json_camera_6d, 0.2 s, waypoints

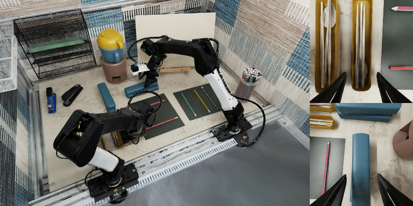R -64 -121 1161, -47 73 50, -46 -69 57, 70. L -103 150 981, -15 34 93, 91 -32 27, 68. Camera 851, 0 -67 -74
{"right": {"position": [-0.064, -0.121, 1.161], "rotation": [-0.753, -0.040, -0.657, -0.457, -0.686, 0.566], "gripper": 0.070}, "left": {"position": [-0.103, 0.150, 0.981], "rotation": [-0.388, -0.884, 0.262, 0.909, -0.320, 0.266], "gripper": 0.068}}

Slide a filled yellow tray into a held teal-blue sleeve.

{"right": {"position": [-0.064, -0.103, 1.182], "rotation": [-0.771, -0.036, -0.636, -0.465, -0.651, 0.600], "gripper": 0.070}, "left": {"position": [-0.104, 0.155, 0.988], "rotation": [-0.375, -0.884, 0.281, 0.913, -0.299, 0.278], "gripper": 0.068}}
